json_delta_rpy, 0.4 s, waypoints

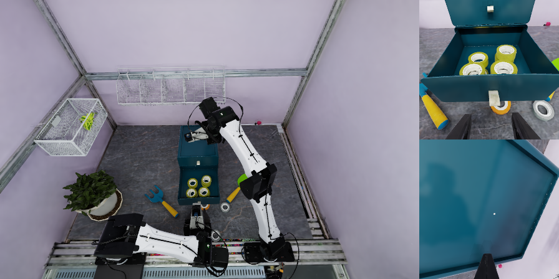R 429 -55 256, 39 23 -89, 86 26 44, 0. L 132 -13 131, 93 2 -37, 2 -100 -2, 45. Camera -115 -65 899, 64 0 -77, -1 -100 -1

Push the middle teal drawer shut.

{"right": {"position": {"x": 11.4, "y": 3.9, "z": -4.3}, "rotation": {"roll": 1.6, "pitch": -0.5, "yaw": -2.3}}, "left": {"position": {"x": 0.0, "y": -0.3, "z": 0.2}, "rotation": {"roll": -0.2, "pitch": 0.0, "yaw": 0.1}, "grip": 0.50}}
